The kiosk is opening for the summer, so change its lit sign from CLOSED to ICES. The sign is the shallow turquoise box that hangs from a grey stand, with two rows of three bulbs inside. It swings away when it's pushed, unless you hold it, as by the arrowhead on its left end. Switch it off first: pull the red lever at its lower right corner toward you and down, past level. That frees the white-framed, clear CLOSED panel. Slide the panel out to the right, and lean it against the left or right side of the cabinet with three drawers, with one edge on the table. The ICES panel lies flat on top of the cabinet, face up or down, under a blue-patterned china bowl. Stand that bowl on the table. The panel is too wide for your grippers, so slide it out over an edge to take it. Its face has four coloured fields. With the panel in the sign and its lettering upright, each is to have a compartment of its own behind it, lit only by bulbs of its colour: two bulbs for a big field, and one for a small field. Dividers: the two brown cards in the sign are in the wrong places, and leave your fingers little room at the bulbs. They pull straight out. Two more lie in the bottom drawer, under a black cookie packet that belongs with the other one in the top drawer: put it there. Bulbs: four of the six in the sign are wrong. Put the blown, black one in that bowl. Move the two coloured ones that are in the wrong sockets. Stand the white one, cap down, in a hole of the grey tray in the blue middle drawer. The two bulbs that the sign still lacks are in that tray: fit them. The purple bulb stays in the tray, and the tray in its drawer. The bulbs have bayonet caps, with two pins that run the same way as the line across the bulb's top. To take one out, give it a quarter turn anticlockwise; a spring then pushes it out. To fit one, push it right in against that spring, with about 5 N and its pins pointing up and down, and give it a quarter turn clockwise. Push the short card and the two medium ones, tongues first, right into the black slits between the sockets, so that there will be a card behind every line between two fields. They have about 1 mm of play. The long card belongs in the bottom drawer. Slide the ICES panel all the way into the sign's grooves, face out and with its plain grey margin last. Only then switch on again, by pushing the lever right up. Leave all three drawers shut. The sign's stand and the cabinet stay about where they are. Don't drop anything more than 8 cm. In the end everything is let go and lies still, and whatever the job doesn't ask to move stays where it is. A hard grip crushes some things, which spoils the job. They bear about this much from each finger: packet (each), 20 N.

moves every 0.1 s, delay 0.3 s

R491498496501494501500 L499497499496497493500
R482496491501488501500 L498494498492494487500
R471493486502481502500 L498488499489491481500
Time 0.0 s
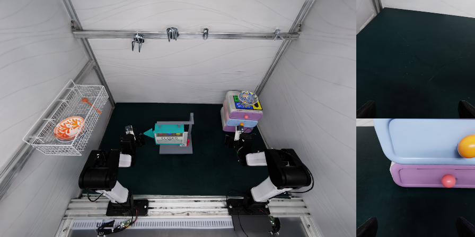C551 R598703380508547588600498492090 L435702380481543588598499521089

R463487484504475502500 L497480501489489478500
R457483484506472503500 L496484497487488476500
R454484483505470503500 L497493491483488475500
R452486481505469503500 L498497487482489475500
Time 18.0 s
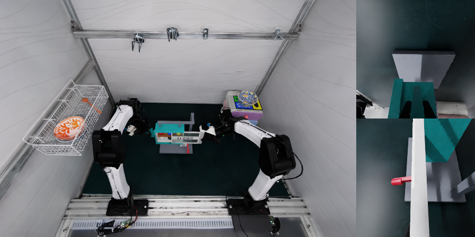C551 R542687361423564500500500600004 L466688370541591497502502600010

R540498495496501496496
R539498495496501496496
R539497496497504496496
R540495497498507495496
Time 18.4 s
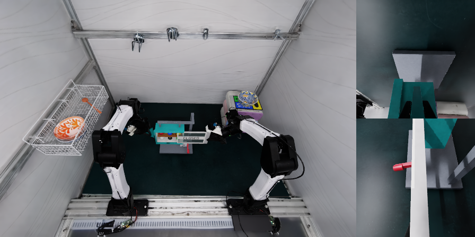C551 R551687361424565500500500600005 L466688370541591497502502600010

R543490498500514493496
R548485499503521491497
R552481502505527490497
R552479505506530490497
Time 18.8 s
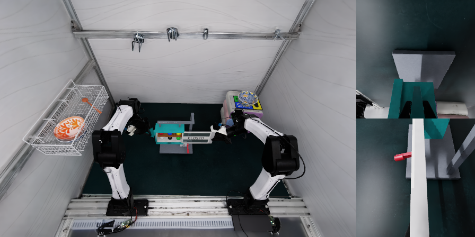C551 R557687361424565501501499600004 L466688370541591497502502600010

R546487505502531491497
R542495506499532492497
R538501510498533494497
R535503514498534496497
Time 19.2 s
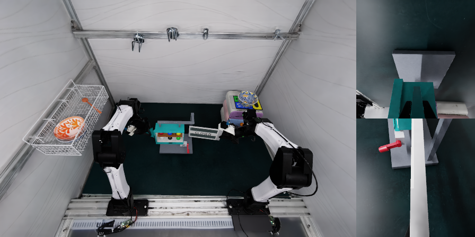C551 R567680362430568523521488597004 L466688370541591497502502600010

R532505519498534497497
R529506522498534498497
R526508526498534499497
R521510527499533501497
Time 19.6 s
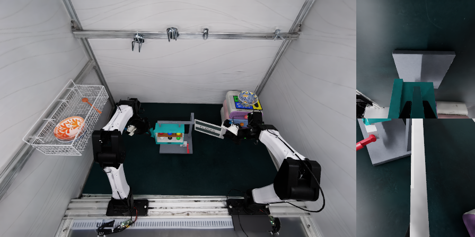C551 R573680365441570541544485589004 L466688370541591497502502600010

R519511530499534502497
R518514533499536502497
R518517537499537503497
R519521539498538503497
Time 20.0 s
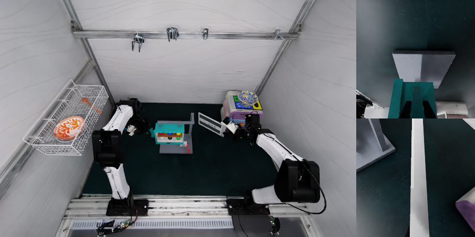C551 R575684372452570553565487575004 L466688370541591497502502600010

R521521539498539504497
R522519540499539504497
R522517540501539504497
R523515542501539503497
